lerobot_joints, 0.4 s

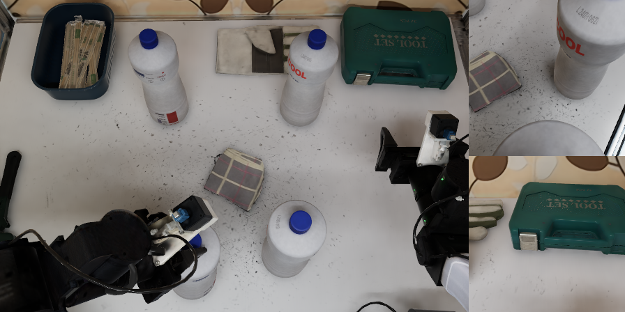R joints -3 64 18 29 -3 -1, 348 -314 153, 96 1 -28, 1 -100 0, 90. L joints -64 53 60 -52 -4 -3, 132 63 254, 36 -62 -70, -87 -50 -1, 30. Camera -1 -2 854, 40 1 -92, 0 -100 -1
{"right_j1.pos": -3.3, "right_j2.pos": 64.0, "right_j3.pos": 17.9, "right_j4.pos": 29.5, "right_j5.pos": -3.1, "right_j6.pos": -1.4, "right_grip.pos": 99, "left_j1.pos": -64.4, "left_j2.pos": 52.9, "left_j3.pos": 59.8, "left_j4.pos": -52.1, "left_j5.pos": -3.9, "left_j6.pos": -2.9, "left_grip.pos": 33}

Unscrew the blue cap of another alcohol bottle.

{"right_j1.pos": -3.3, "right_j2.pos": 64.0, "right_j3.pos": 17.9, "right_j4.pos": 29.5, "right_j5.pos": -3.1, "right_j6.pos": -1.4, "right_grip.pos": 100, "left_j1.pos": -64.7, "left_j2.pos": 51.9, "left_j3.pos": 60.8, "left_j4.pos": -49.1, "left_j5.pos": -4.3, "left_j6.pos": -3.6, "left_grip.pos": 15}
